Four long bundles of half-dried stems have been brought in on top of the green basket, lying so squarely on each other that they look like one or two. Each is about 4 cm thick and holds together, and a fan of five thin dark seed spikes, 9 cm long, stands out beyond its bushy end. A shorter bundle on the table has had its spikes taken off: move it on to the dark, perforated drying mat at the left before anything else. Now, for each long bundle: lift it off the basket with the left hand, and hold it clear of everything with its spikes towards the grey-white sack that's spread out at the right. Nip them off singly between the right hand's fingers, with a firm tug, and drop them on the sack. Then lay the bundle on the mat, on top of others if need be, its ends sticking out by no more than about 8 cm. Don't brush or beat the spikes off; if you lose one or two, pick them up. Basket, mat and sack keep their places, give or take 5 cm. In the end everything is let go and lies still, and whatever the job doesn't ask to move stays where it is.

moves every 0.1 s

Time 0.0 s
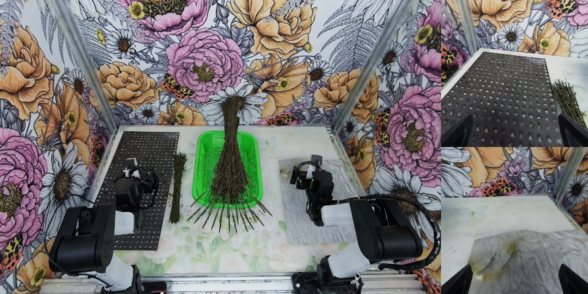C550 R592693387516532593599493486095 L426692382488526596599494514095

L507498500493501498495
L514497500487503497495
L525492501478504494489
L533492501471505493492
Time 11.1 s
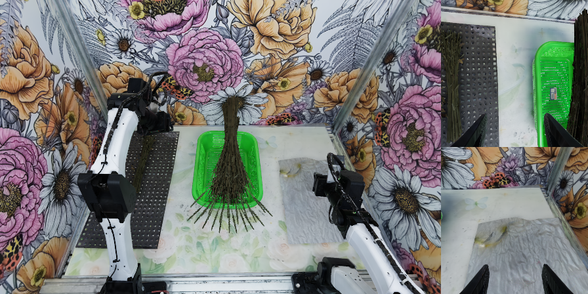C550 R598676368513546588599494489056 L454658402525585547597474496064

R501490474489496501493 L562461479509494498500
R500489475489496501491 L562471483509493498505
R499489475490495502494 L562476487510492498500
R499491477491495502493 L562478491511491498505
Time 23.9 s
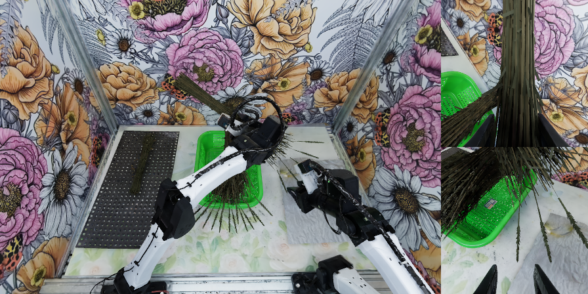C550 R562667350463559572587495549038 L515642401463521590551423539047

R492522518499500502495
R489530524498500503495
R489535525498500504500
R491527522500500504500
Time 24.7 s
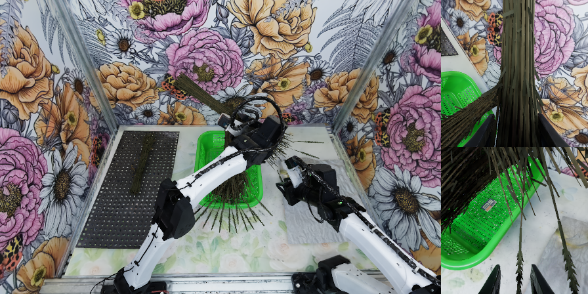C550 R557679362460561569586500551033 L515642401463521591551423539047

R500509503
R502508500
R502510499
R502511498
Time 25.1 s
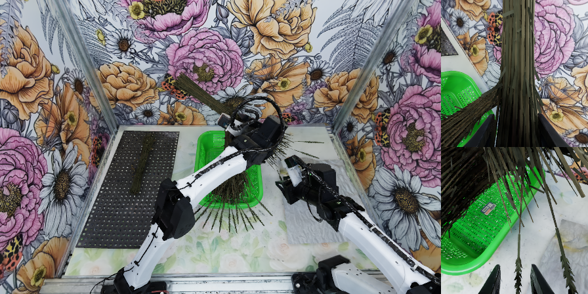C550 R556679363459559570586500551033 L516642401463521591551423539047

R503511497
R502510497
R502505499
hold
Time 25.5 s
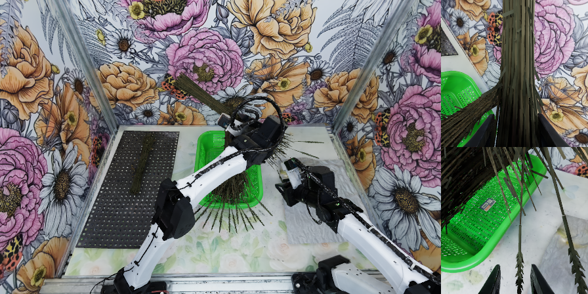C550 R557682362460560569587501550033 L516642401463521591551423539047

hold
hold
hold
hold
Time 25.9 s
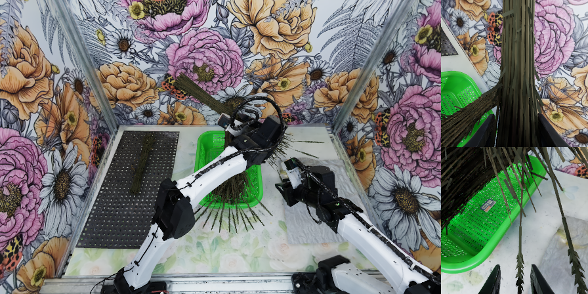C550 R557681362459560569587501550033 L516642401463521591551423539047

R500500500500500500467
R500500500500500500467
R500500500500500500488
R499500499500499500494
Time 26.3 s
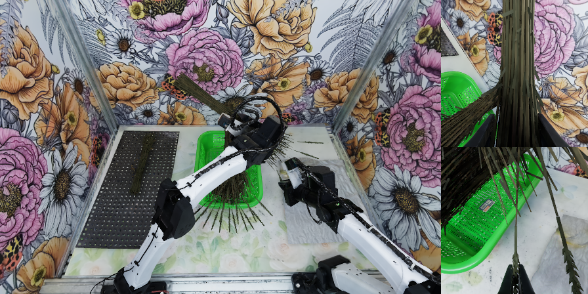C550 R557682362460560569587501549006 L515642401463522591551424539047

R499500499500499500494
R499500499500499500494
R508511490
R518522481
R527534470
R534545464496500497494 L494498502
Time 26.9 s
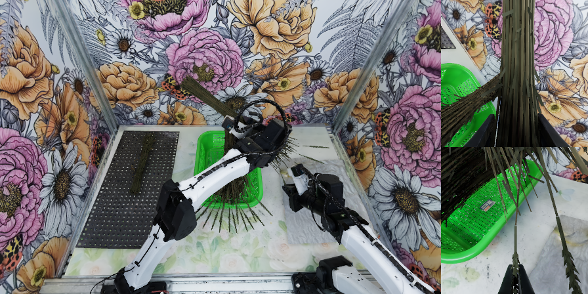C550 R561683358456553573586500551006 L521644399469524592552423537047

R539553462493500496494 L485495506502495501490
R544560460489501496494 L475491509503493502490
R554559466485502496494 L466487513503490503490
R554544474486499497494 L466488511502490504490
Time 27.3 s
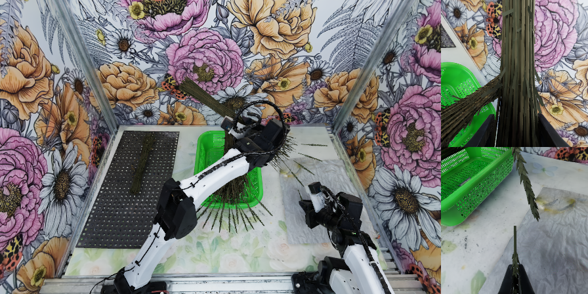C550 R580697350465557574591500542006 L516645403464523591550423539047

R536516485494492499494 L486487498502496502490
R522501491500488500494 L507489488
R505491496504487500532 L514491486500505500490
R497490497504490500532 L510495492500504500490
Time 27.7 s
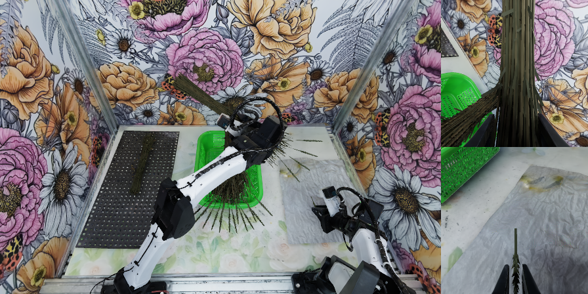C550 R591701348464561571589501545025 L516641401463520591551423538047

R492493497502492501523
R492496496500495502500 L498505504
R494496497499497502500 L498506505
R494497497498498503500 L498504505
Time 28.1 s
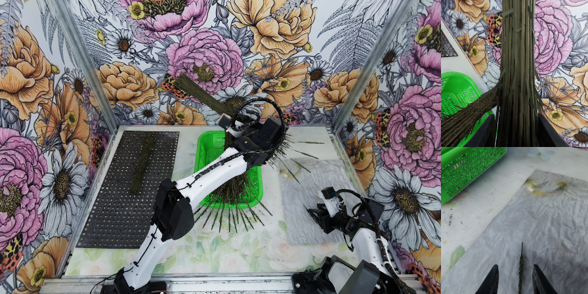C550 R590701348462560570587499548037 L516641401463520591552423538047

R493491499498497501500 L500503503
R491486502499495499500 L502503502
R485475506500492494500 L503503501
R481468509500490491500 L503502500
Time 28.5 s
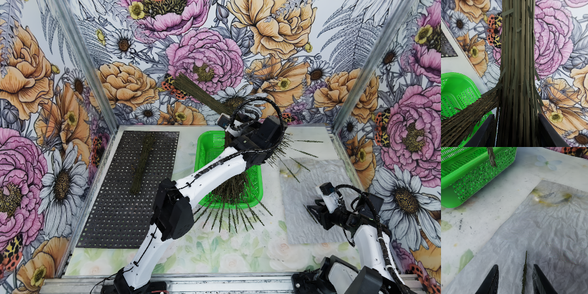C550 R585694350457559568583496556037 L515641401463520591551423538047

R481466510499491489500 L502502500
R486469510497494488500 L502502500
R492480506495498490500 L502502500
R497489504495500492500 L501502500
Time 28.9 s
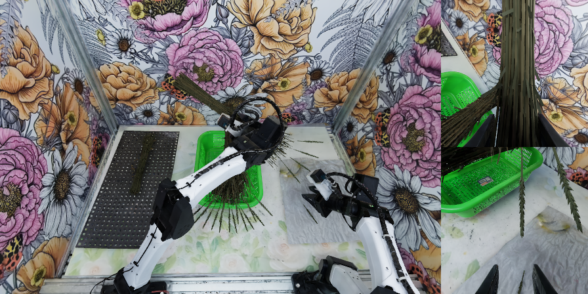C550 R578681354454561565573485567037 L515641401464521591551423538047

R502500501494503494500 L501502500
R505506499494504496500
R506506499496504497500
R507505500497504498500
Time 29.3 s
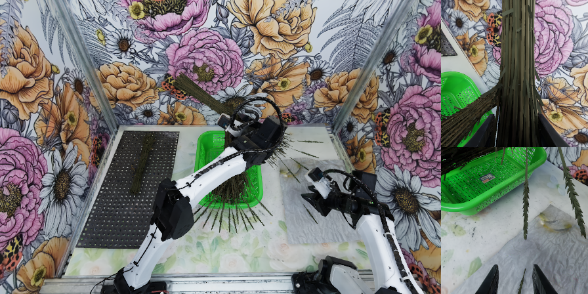C550 R577680353455564562572485568037 L515641401464521591551423538047

R506504502498504498500
R506503502498504498500
R505502502498504498500
R504501502499503499500
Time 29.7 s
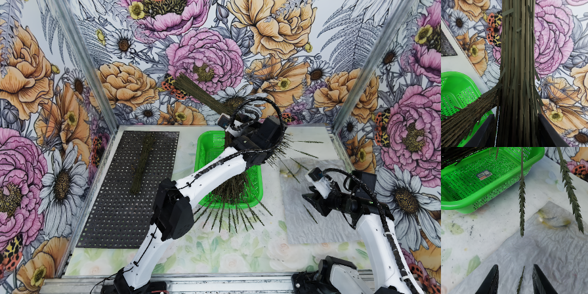C550 R578681353457566562574486566037 L515642401464521591551423538047

R502500501
hold
hold
hold
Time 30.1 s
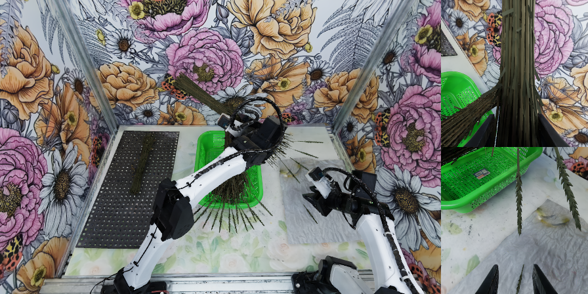C550 R579682353458566562575486565037 L515642401464521591551423538047

hold
R490495512
R480491523502499500500
R476487531503499500496
R480485534504502500500
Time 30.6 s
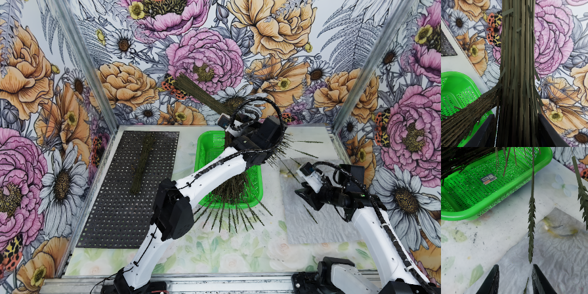C550 R571681358455567559572487569035 L515642401464521591551423538047

R486485532505504499495
R488486529505504499500
R492488523505503500500
R495490520504503500500
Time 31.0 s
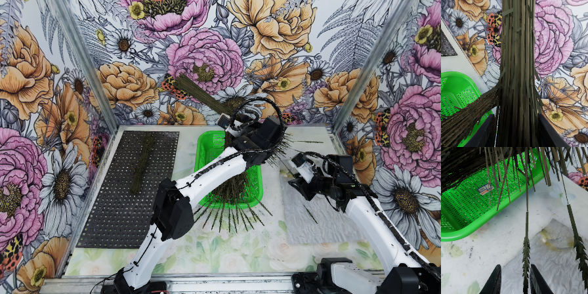C550 R567678365456567560572486568031 L515642401464521591551423538047

R499492514504502500500
R500493510504502500500
R501494507504501500500
R500494506504501500500
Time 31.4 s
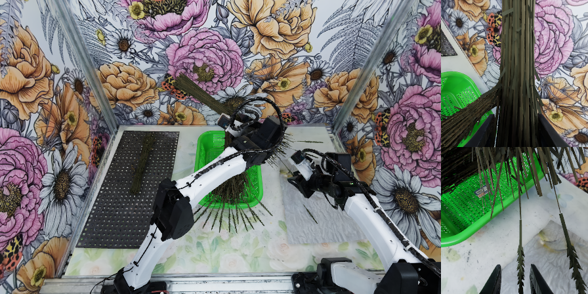C550 R567678366457567561573486567031 L515642401464521591551423538047

R500494506504500500500
R500495505504500499500
R500495504503500499500
R500497503
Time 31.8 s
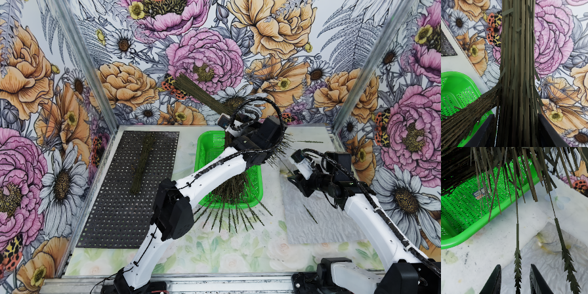C550 R567677367457565563574485566031 L515642401464521591551423538046

R500498502
R500498501
hold
hold
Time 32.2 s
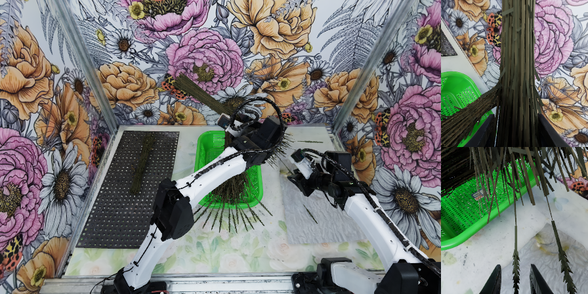C550 R567676368458565563574484566031 L515642401464521591551423538046

hold
hold
hold
R500501500500500500468
R500500500500500500468
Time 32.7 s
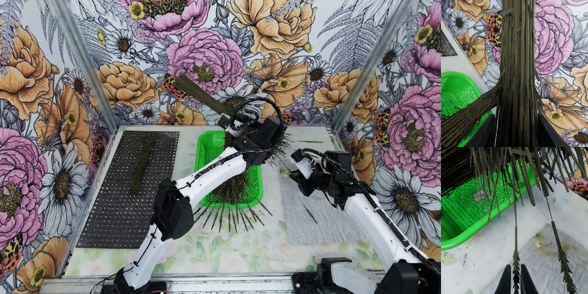C550 R567676368458565563574484566009 L515642401464521591551423538046

R500501500500500500489
R500500499500500500494
R500500499500500500494
R500501499500500500494
R512510489
R524520478
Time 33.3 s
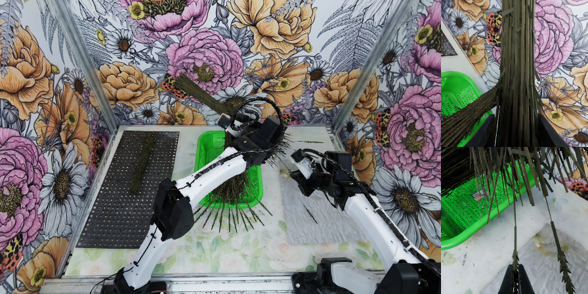C550 R568676367457564564573483566006 L516642401465521591551423537046

R535532465
R542543457 L494500502
R538547459494500499494 L484498506500495502490
R534548462490501498494 L472492510500492504490
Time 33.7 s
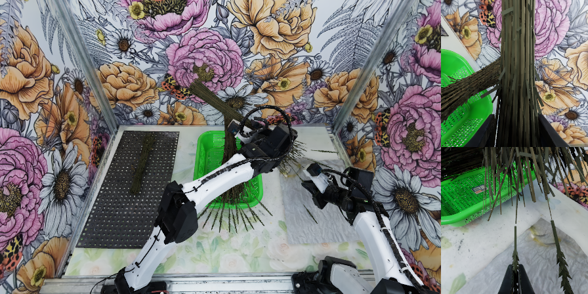C550 R579680359455557569572478565006 L525645398473523593551421534046

R523543469487503498532 L460487514501488505490
R507530477490500500532 L467485511501491503490
R495518485493496502523 L492486498502497501490
R495515487494498503500 L511490489501503499490
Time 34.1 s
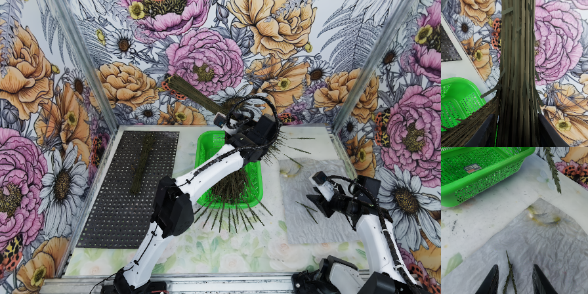C550 R584686356460562567574478564037 L512643404460521589551424541046

R494514488494498504500 L516493489501505498490
R494514489494499504500 L509494494501503498490
R497504495495497502500 L499494500
R501493503497495499500 L495494503
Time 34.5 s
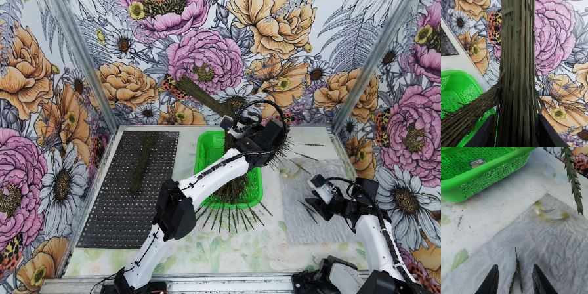C550 R583689353458565563573483567037 L517643401463521591553425539046

R508474516500490494500 L495494503
R513457526504487490500 L496495502
R510453530505485488500 L498496501
R502459527503486489500 L501498500
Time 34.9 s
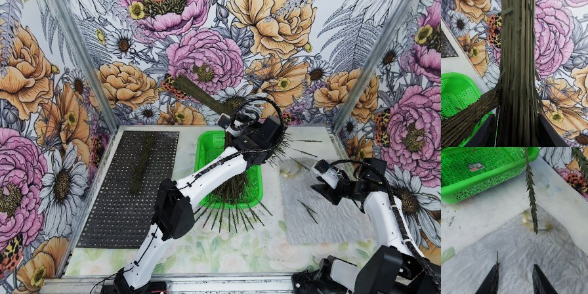C550 R587677363457567560563474574037 L515641401463520591551423538046

R488474521500490492500 L502502500
R477484519498494495500 L503505501
R475492516498498497495 L502506501
R479493518498502498495 L502506501
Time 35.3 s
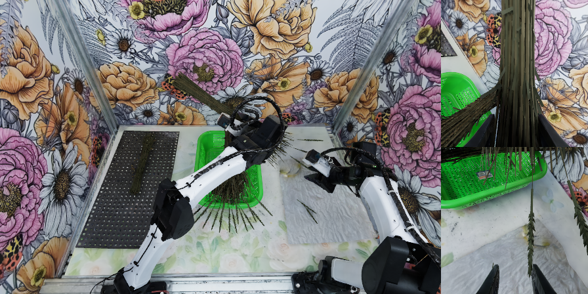C550 R579672367453569555553472580036 L515640401463520591551422538046

R486492519499504498495 L502505501
R485489520501504499500 L502504500
R488488518502504499500 L503504500
R491489516503503500500 L503503500
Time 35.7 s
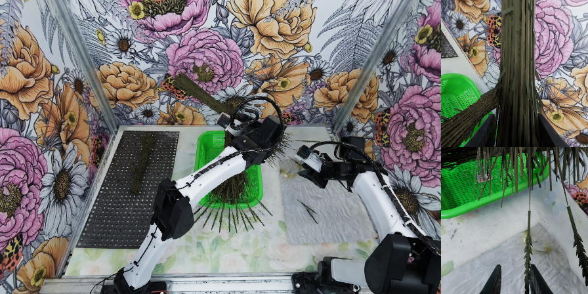C550 R574672371455572553553473580031 L515641401463521591552424538046

R496489514503503500500 L502503500
R499490512503503500500 L502503500
R500490510503502499500 L501503500
R500490509503502499500 L501503500
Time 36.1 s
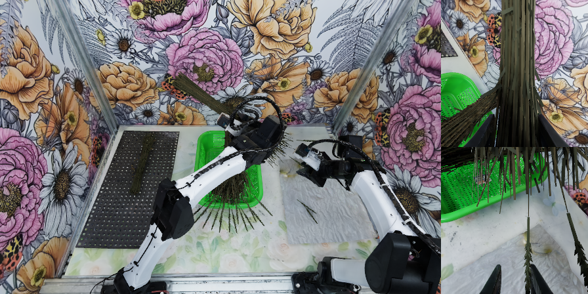C550 R573672372455571554554474580031 L515641401463521591551423538046

R500491509503502499500 L501503501
R500491509503502499500 L500503501
R500493508503501499500 L500502501
R501495506 L501503501
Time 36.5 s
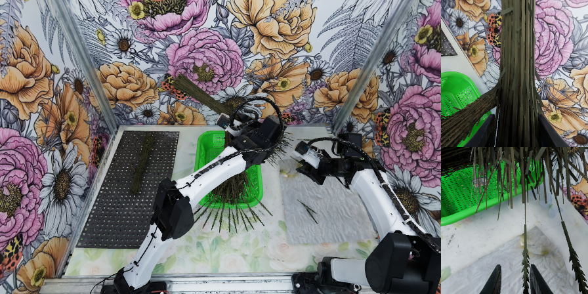C550 R573670373456571555554472579031 L515641401463521591550422538046

R502498503 L501502500
R502499502 L500502500
L500502500
L500502500
hold
L500502500
hold
L500502500
hold
L500502501
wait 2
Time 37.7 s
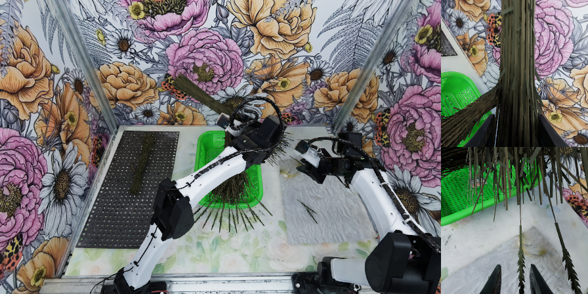C550 R573670374457570556555471579031 L515641401463521591550422538046

hold
hold
hold
hold
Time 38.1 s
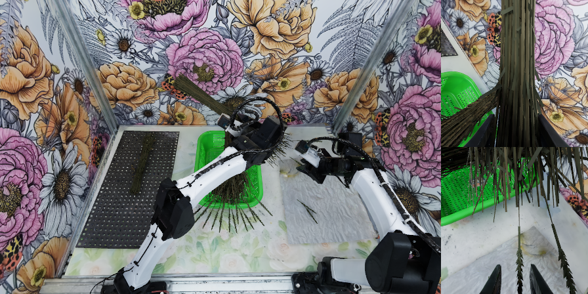C550 R573670374457570556555471579031 L515642402463521591551423538046

hold
L500498499
L500498499
L500498500
L499498500
L499498500
R500504503500498502500 L500498500
R500507507500496504500 L500498500
R499506507500496504493 L500498500
